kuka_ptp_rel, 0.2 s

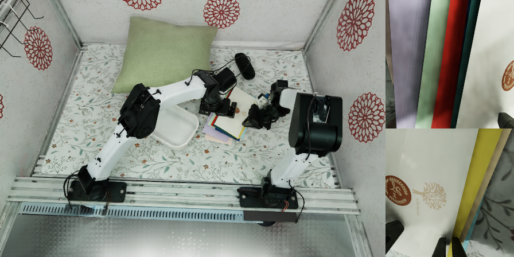R joints -6 99 52 -41 -32 11, 292 -244 24, 11 52 -85, -23 -82 -53, 9. L joints -51 143 124 -54 8 -38, 329 -140 27, 8 -31 -95, -28 -92 28, 93. Camera -191 -43 839, 49 2 -87, 4 -100 0

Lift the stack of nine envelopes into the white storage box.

R: PTP_REL {A1 0.04, A2 -0.11, A3 -0.13, A4 0.02, A5 0.00, A6 0.05}
R: GRIP(9.5)
